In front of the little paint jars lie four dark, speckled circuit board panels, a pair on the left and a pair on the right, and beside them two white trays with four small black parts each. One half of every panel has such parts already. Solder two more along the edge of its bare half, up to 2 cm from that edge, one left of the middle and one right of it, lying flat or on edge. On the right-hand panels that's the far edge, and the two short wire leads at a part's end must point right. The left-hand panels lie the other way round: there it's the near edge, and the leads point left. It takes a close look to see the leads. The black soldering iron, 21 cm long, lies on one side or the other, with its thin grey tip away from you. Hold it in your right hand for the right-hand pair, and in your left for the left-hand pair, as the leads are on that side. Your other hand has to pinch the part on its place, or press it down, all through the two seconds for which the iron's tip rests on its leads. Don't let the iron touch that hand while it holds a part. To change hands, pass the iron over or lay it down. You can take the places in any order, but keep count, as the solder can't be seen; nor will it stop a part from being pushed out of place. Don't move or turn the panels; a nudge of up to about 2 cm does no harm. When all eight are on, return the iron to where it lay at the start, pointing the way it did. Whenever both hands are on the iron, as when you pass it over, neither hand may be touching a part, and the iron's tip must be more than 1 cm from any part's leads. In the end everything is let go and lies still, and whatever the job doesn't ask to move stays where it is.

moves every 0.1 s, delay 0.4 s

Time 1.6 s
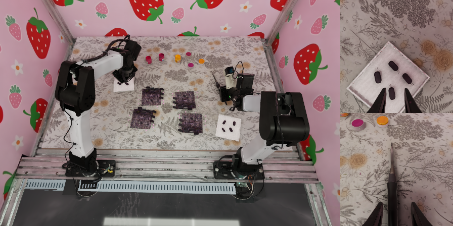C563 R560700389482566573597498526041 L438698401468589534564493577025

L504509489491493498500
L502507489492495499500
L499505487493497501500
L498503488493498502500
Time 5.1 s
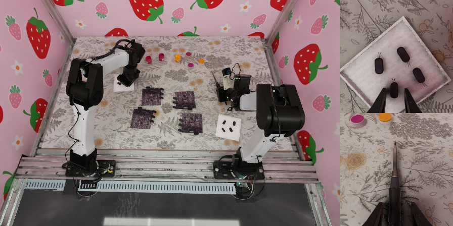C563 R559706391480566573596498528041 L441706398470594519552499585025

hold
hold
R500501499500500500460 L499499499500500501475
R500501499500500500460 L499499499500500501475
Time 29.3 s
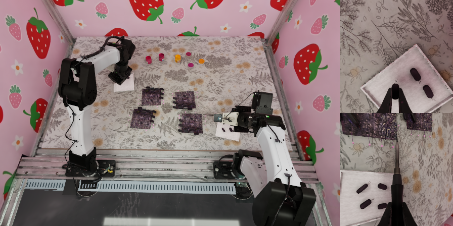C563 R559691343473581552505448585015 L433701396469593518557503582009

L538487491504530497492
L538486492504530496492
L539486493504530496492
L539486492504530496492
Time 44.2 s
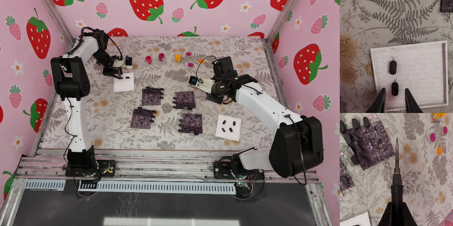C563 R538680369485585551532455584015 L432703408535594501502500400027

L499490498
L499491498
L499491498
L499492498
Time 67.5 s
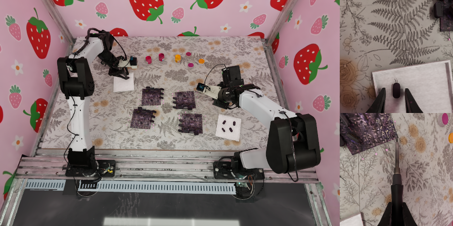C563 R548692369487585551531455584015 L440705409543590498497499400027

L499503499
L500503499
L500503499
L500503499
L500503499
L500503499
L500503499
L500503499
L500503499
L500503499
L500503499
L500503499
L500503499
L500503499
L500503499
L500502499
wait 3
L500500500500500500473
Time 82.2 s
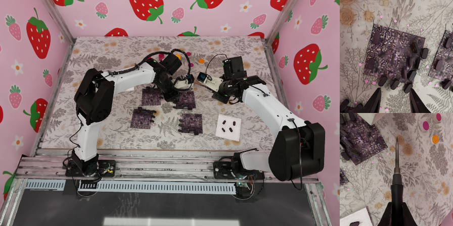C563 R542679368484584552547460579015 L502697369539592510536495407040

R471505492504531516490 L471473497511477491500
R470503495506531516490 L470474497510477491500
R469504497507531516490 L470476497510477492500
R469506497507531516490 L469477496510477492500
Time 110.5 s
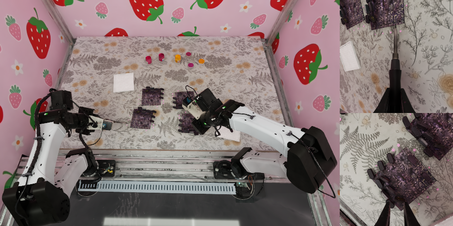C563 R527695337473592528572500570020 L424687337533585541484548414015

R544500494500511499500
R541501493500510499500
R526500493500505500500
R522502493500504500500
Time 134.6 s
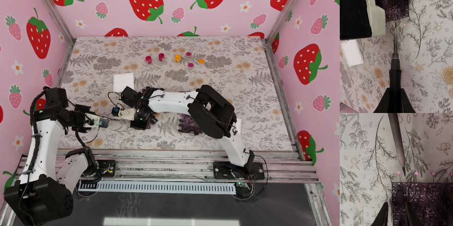C563 R457703338465594503511501599026 L421684338531585542484548414015

R543485511502523501500 L508492503498496498490
R540485513503523503500 L507494504497495498490
R537483513504523504500 L506495506497494498490
R537483513504522504500 L506496508497494499490
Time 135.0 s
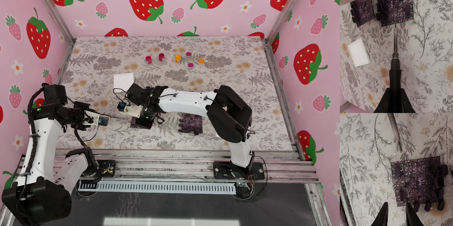C563 R469696336467594509527500596026 L423679339532584544483551415015

R536483514505522505500 L507498509498494499490
R537485514505523504500 L506498511500493500490
R538486513504523504500 L505498513500493500490
R538486513504523504500 L505497514501493500490
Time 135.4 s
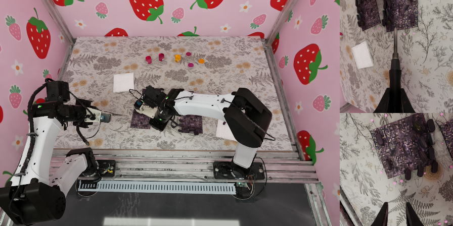C563 R483697337472595514545500589026 L426677340534584542485549414015

R539487512504522503500 L506498516501493500490
R540488512505522503500 L506499516502493500490
R540488511504522503500 L506499516502493500490
R542490510504522502500 L506498517502492499490
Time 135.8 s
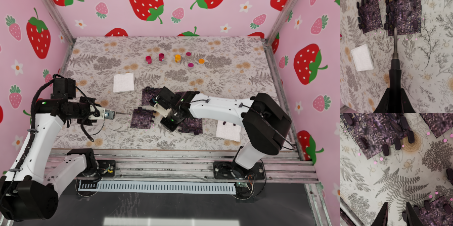C563 R497697338475595520562500579026 L429677343534585541488547413015

R542490510503522501500 L507499517502492499490
R544492508503522500500 L507498518503493499490
R546493507503522500500 L507498518503493500490
R547494506502521500500 L507498518503493500490
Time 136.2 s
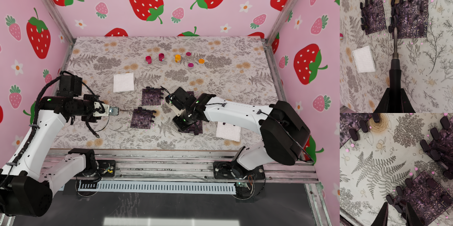C563 R510696340479594526576500565026 L433677346533585542491547412015

R547494506502521500500 L507498518503493500490
R546494506502521500500 L507498519503493499490
R546495504502520499500 L507498519503493499490
R546495503502520499500 L508498519504493499490
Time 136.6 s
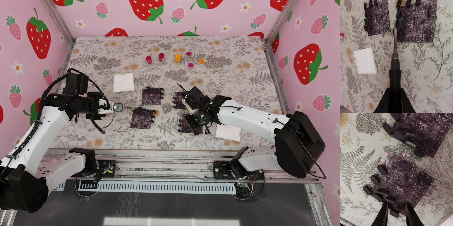C563 R525697341484594529588500548026 L436678349532585542494547412015

R546495503502520499500 L508498518504493500490
R546496503501519498500 L508498518504493500490
R546497502501519498500 L508498519504493499490
R546499502501518498500 L508497519504493499490
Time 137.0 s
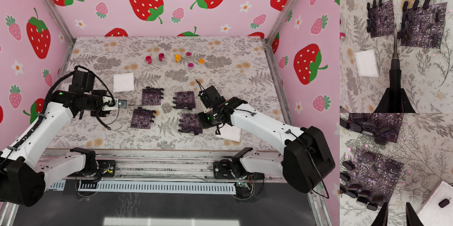C563 R539697342490594532596500529026 L439678352532584543497546411015

R531498500501511498500 L505496516504494499490
R527498501501509499500 L504496515504495499490
R524499502502508499500 L503497514504495500490
R527500502502510499500 L504498513504496500490
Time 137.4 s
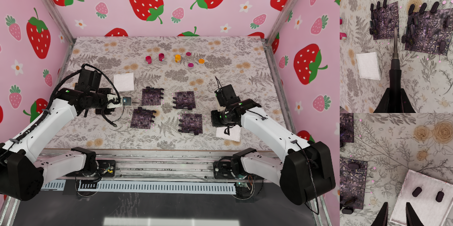C563 R554698343498595532600500506026 L442679355531584544501546411015

R517498503503506499500 L504498511503497500490
R512497506504504500500 L503497510504497500490
R511498507505504500500 L502497510503497500490
R512499506504505500500 L502497509503497500490
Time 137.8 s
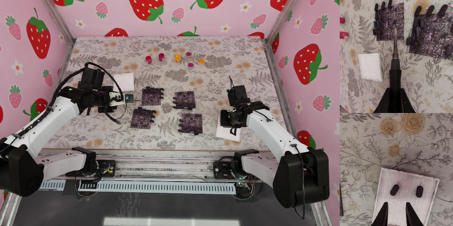C563 R563700342503595530600498494026 L443679357530584546503547412015

R510499506504504500500 L501497509503497500490
R509498507504503500500 L502497508503497500490
R509498507504503499500 L502497508503497500490
R509499507504503499500 L502498509503497500490
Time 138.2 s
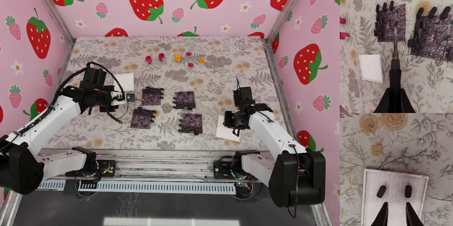C563 R567702341505596529599498489026 L444679358530584546503547412015

R508498507504503499500 L501498509503497500490
R507497506504502499500 L501497508504497500490
R504495507504501500500 L501497507504498500490
R503494506504501500500 L501497507503498500490
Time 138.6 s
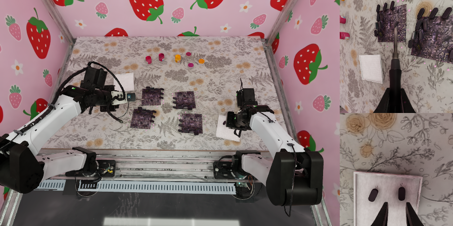C563 R569704342506595529599498486026 L444679358530584546504547412015

R502493506503501500500 L500498506503498500490
R502493505503501499500 L500499504
R502493505503501499500
R502493505503501499500
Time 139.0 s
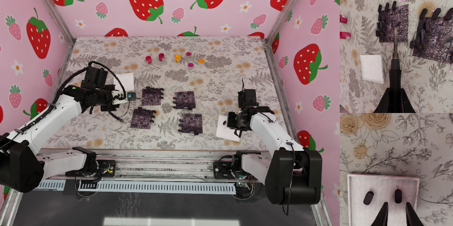C563 R570705342506595530599498484026 L444679359529583548505549413015

R502494505503501500500 L500502499
R502494505 L500502498
R501495504 L500502498
R500496504 L499502498
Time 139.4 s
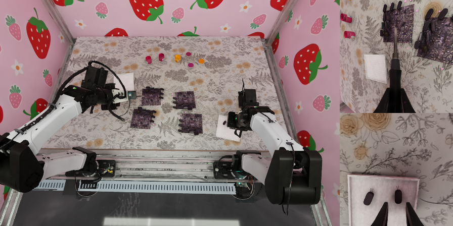C563 R570704342506595530599498484026 L445678361529582550506551414015

R500497504 L499502498
R500498503 L500502498
L500502498
L499502498
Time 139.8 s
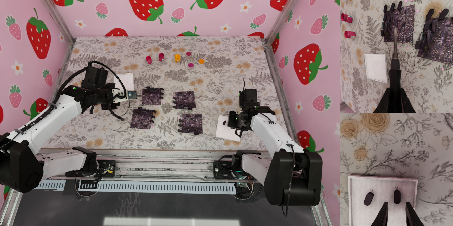C563 R571704342507595531599499484026 L445678361529581550507551414015

L499502498
L500502498
L500502498
L499502498
L500502498
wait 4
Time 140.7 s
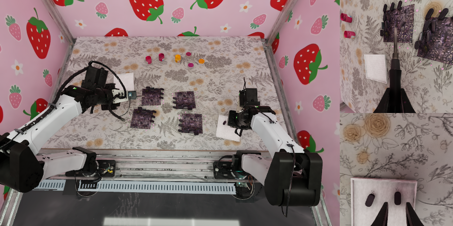C563 R571703343507594533599499484026 L445679361529582550506550414015

R501503500
R501506500
R501509500500499500500
R501509498
R501511496
R500514493
R499515492497499500500
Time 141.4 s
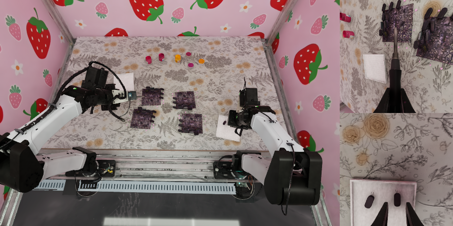C563 R571703344507594533599499483026 L444679360529582550506550414015

R499514492497499500500
R499511493
R499509492
R499509492
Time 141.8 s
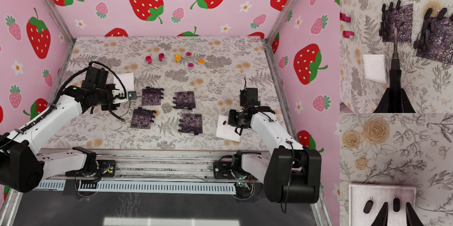C563 R572704345507594534599499484026 L445679360529582550506550414015

R499509491
R499507492
R499504496
R499501498
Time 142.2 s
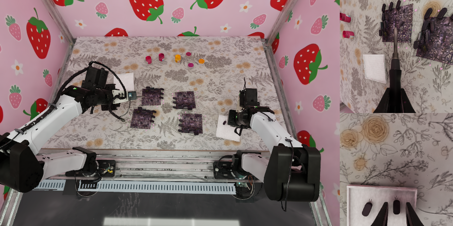C563 R572705345507594534599498484026 L445679360529582550506550414015

hold
hold
R500501499500500500474
R500500499500500500474
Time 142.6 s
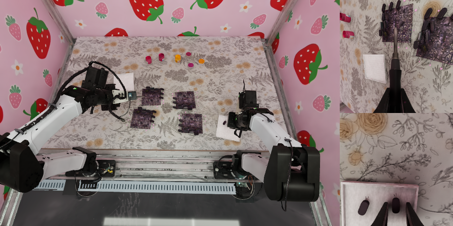C563 R572707344507594532599498484026 L445679360529582550506550414015

R500500500500500500490
R500499501500500500491
R500499501500500500491
R500499501500500500491
hold
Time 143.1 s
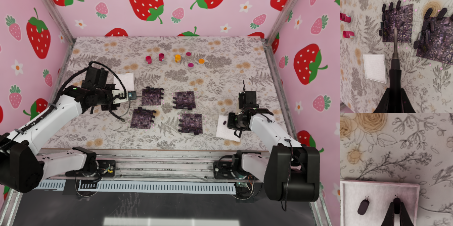C563 R572707343507594532599498484009 L445679360529582550506550414015

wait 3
R500495501 L500501500
R500490501 L500503500
R500481501 L500505501
R500473502 L500506501
R490472504501493500491 L501506503
R479475504499486500491 L501506504
R467484505498480500491 L501506505
R462490506498478500491 L502506505
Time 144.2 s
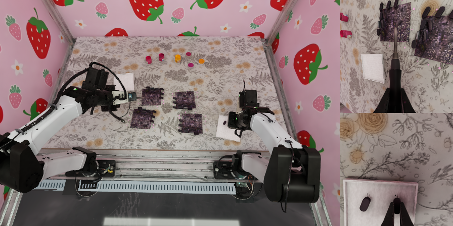C563 R572703344507594533599498484009 L444681359528583548506549413015

R460496508498477500491 L502507505
R460497510499478500491 L502507506
R459496513500478500491 L502508506
R458495517502477501491 L503508506
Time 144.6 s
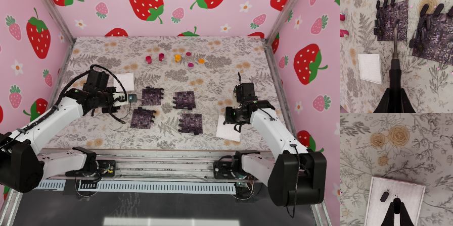C563 R562697347501594534600498502009 L444683359528583548506549413015

R457495519503477501491 L503509505
R456495519503477502491 L503509505
R455494519503477502491 L503508505
R454494519503476502491 L503507506
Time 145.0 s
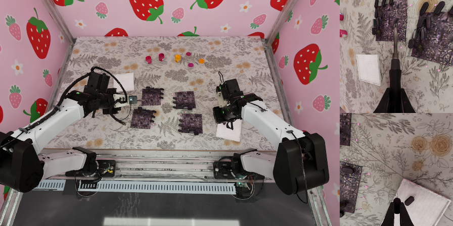C563 R549698348494595529596498528009 L444685359528582549506549413015

R454494519503476502491 L504506506
R454496517502475502491 L503506505
R454496516502475502491 L503506505
R454496515502475502491 L501505505
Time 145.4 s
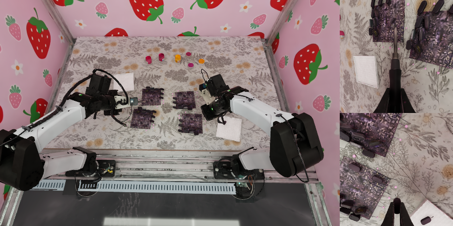C563 R536698353487595527587498550009 L445688359529582549505549413015

R453496515502475502491 L501504505
R453497514501475502491 L499503505
R454498513501474502491 L499503505
R455499511500474502491 L499503505
